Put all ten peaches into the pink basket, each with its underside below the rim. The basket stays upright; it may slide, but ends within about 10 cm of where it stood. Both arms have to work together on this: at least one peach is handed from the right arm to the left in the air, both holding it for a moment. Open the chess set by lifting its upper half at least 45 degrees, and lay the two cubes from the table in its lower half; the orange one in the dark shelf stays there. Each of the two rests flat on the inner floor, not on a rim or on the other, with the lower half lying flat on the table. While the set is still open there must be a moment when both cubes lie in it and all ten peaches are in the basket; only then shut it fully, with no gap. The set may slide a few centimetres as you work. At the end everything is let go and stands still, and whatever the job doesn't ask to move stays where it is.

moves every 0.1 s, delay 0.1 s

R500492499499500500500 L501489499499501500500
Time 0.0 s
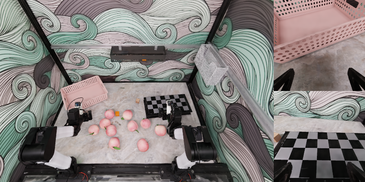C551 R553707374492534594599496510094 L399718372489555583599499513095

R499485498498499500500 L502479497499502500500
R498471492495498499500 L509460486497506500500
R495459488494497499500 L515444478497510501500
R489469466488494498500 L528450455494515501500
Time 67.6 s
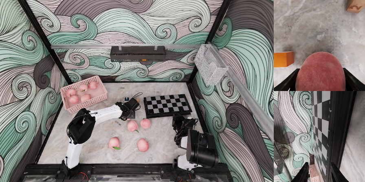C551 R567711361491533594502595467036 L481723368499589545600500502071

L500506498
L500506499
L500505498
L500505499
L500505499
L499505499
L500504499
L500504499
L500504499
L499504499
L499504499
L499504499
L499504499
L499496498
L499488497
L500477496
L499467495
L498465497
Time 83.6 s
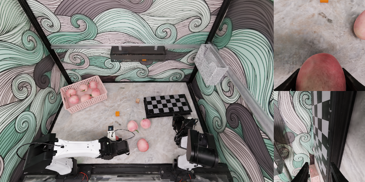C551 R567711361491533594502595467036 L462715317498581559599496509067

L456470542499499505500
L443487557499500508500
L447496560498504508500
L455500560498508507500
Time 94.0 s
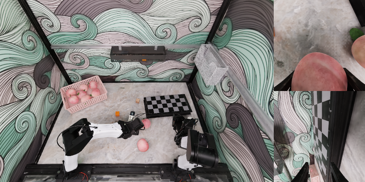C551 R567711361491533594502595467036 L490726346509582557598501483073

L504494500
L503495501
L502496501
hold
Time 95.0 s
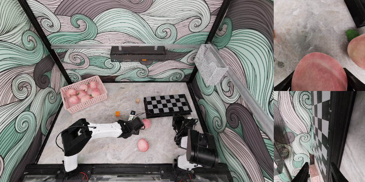C551 R567711361491533594502595467036 L491724346510582556598500481073

L487458504502503499500
L476448513503505498500
L458461529503507499500
L441480542503508501500
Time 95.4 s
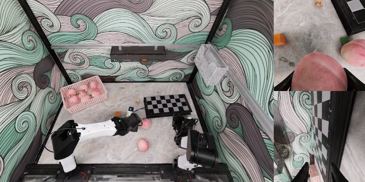C551 R567711361491533594502595467036 L488709348516579559598496478073

L433500546502511503500
L439506546502514503500
L448499547504517500500
L454490549506518498500
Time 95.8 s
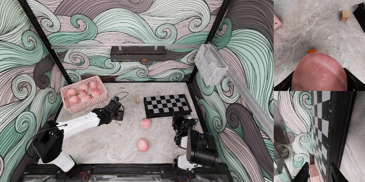C551 R567711361491533594502595467036 L463705364516578560597498477073

L454487549507519497500
L455486549507520497500
L456483552508520496500
L457482556509520496500
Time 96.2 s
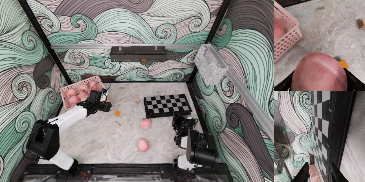C551 R567711361491533594502595467036 L441701380522575562595498469073

L457489555507520496500
L456493553506520496500
L456495550504520496500
L456496548503519496500
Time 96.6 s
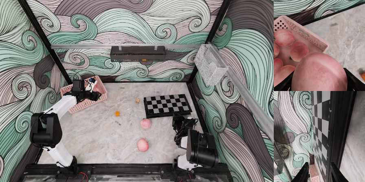C551 R567711361491533594502595467036 L421694400531569566591499459073

L457499545503519496500
L458502542502518495500
L464520535500517495500
L470536530499517494500
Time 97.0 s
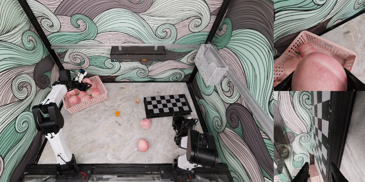C551 R567711361491533594502595467036 L401687419539563568586502449073

L486558516497515494500
L499570507497513494500
L508567499497510494500
L512558500500509495500
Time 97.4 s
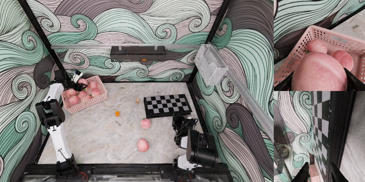C551 R567711361491533594502595467036 L391700425546563563581500441073

L510547503502507496500
L508540504502505496500
L507530504502504496514
L507523502501504496513
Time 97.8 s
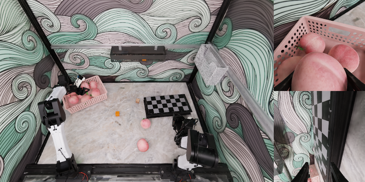C551 R567711361491533594502595467036 L392709425548562562579500439075

L507520501500504496509
L507521499499504496500
L507522499498503496500
L507522499498503496500
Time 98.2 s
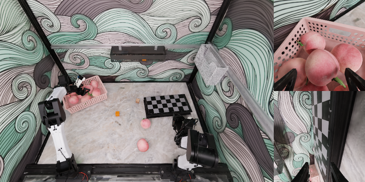C551 R567711361491533594502595467036 L392709425549561563578501438085

L507522499498503496500
L506521498497502496500
L505516497497502497500
L503507498
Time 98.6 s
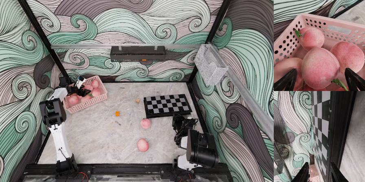C551 R567711361491533594502595467036 L394713426552560561577499436085

L501506498
L500505498
L500505499
L499504499
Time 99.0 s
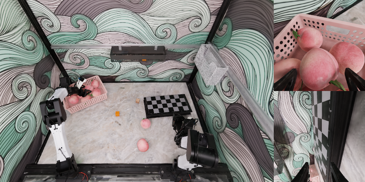C551 R567711361491533594502595467036 L394714425553559561576498435085

L499503499
L499502499
L498502499
L498501499
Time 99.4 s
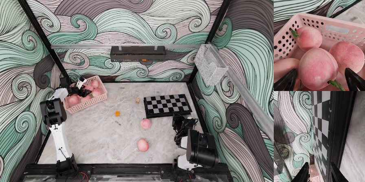C551 R567711361491533594502595467036 L395714425554559560576497435085

hold
L498501500
L498500501
L498500501
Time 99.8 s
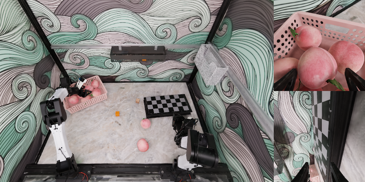C551 R567711361491533594502595467036 L395715425553560560576497435085

L498499501
hold
hold
hold
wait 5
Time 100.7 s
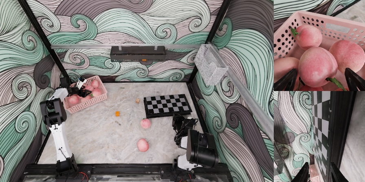C551 R567711361491533594502595467036 L395715425553560560576497436085

hold
hold
hold
hold
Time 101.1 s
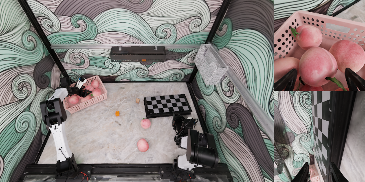C551 R567711361491533594502595467036 L394715425553560560576497436085

hold
L498486497
L495472494500499500500
L493450487500498501500
L494429481500498501500
L511416468501497502500
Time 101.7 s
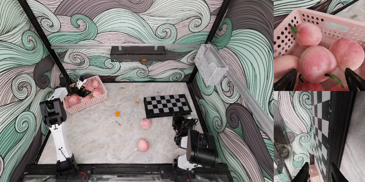C551 R567711361491533594502595467036 L394714423552564557577494437085

L529409459503496502500
L553432451502495502500
L572462450500494501500
L579488455498494501509
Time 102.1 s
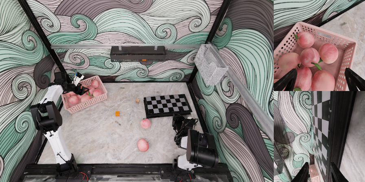C551 R567711361491533594502595467036 L401693410546566559581496441085

L575497460499492501509
L567492465502489501505
L563485466504488501500
L564481467505487501500
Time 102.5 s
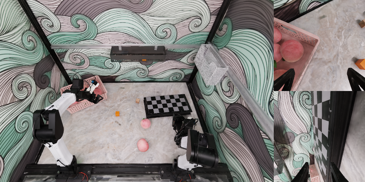C551 R567711361491533594502595467036 L428699393542574553582494443093

L564482467505487500500
L564489465504486499500
L562494464503486499500
L562496464502485499500
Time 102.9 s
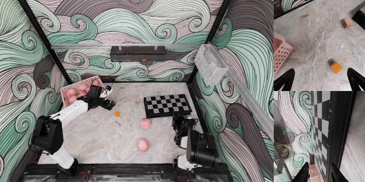C551 R567711361491533594502595467036 L453700380535577554585497448093

L562496464502485498500
L561495463501484498500
L560497464500484498500
L561498465499484499500
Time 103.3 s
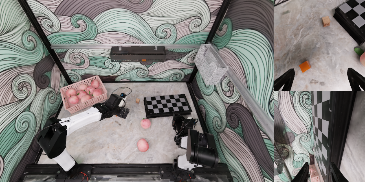C551 R567711361491533594502595467036 L477702365530578555588499453093

L561498464498484500500
L560498463498484500500
L558500461497484501500
L544509469497485501500
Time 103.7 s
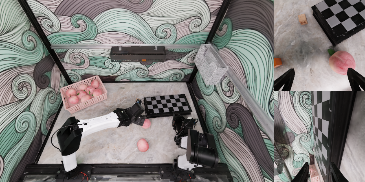C551 R567711361491533594502595467036 L502703353524580555592499460093

L532518478497486502500
L511522491497488502500
L500519502498491501500
L494507505500493500500
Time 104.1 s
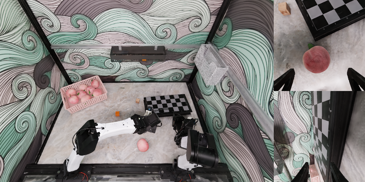C551 R567711361491533594502595467036 L516710344518582554595500468093

L495497504501495499500
L496494503502497499500
L497494503501498499500
L497494502
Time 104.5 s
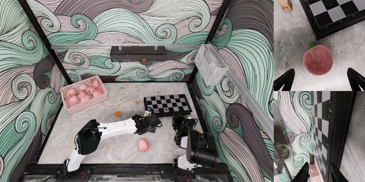C551 R567711361491533594502595467036 L515712345516583554596501471093

L497494502
L498494502
L498495502
L498495501
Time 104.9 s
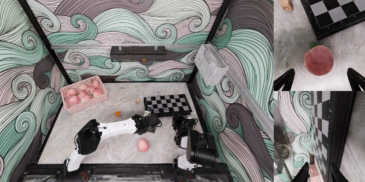C551 R567711361491533594502595467036 L515712345515582554596501472093

L499495500
L500495500
L500495500
L500495500
L500495500
L500495500
L500495500
L500496500
hold
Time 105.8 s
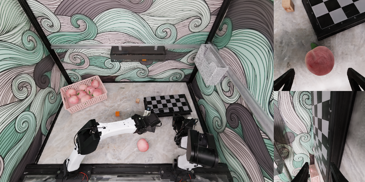C551 R567711361491533594502595467036 L514711346515582555596500472093

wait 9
L500509502
L500516505
L501527509
L503535511
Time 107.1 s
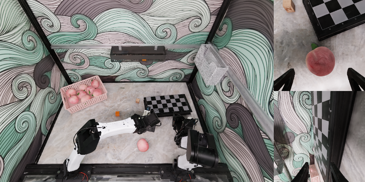C551 R567711361491533594502595467036 L514712346515582555596500473093

L505540511
L506546509
L506546507
L507542505
